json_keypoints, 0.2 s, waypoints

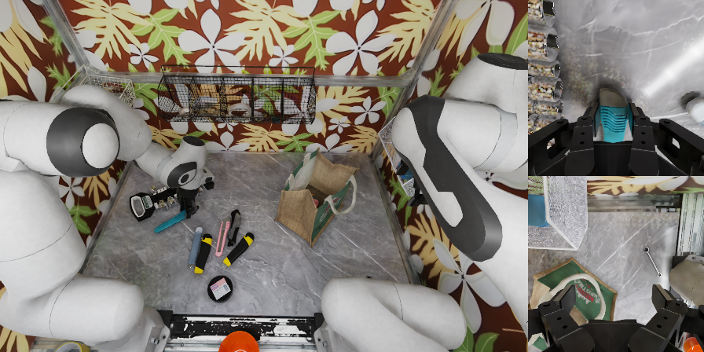R 270 -411 381, 4 -2 -100, -100 0 -4, 85. L 406 249 23, -22 26 -94, -76 -65 0, 31. Camera -114 -61 887, 63 0 -77, 2 -100 1
{"right": {"points": [264.7, -409.5, 500.6, 322.3, -411.2, 383.0, 217.5, -411.5, 378.4]}, "left": {"points": [433.3, 218.0, 135.9, 387.1, 232.1, 23.1, 425.6, 265.4, 23.0]}}

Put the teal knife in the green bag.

{"right": {"points": [264.5, -410.0, 500.9, 322.1, -411.8, 383.2, 217.3, -412.1, 378.7]}, "left": {"points": [434.8, 196.7, 197.5, 400.3, 220.8, 84.7, 415.4, 233.9, 84.6]}}
